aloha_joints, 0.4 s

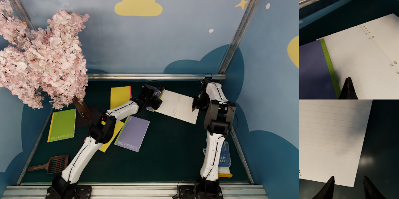R joints -10 137 118 -71 -5 8, 460 -371 47, 2 10 -100, -29 -95 -10, 49. L joints -36 157 131 -10 9 6, 547 -139 39, 54 -60 -59, -74 -67 1, 0. Camera -130 -63 885, 63 -1 -78, 0 -100 1
[-0.634, 2.744, 2.288, -0.171, 0.160, 0.099, 0.00, -0.173, 2.394, 2.059, -1.246, -0.094, 0.131, 0.53]

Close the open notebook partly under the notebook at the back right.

[-0.647, 2.768, 2.263, -0.144, 0.147, 0.080, 0.00, -0.171, 2.409, 2.014, -1.191, -0.097, 0.134, 0.53]
